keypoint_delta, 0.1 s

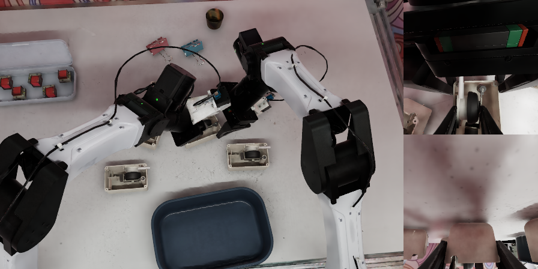R 52 840 371, -53 81 -24, 40 -1 -92, 56. L 16 824 364, 51 81 28, 37 9 -93, 25. Camera 878, 2 93 38, 100 -2 0

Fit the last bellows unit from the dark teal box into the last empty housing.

R500500500503500494497500507 L500501502503503489495501510
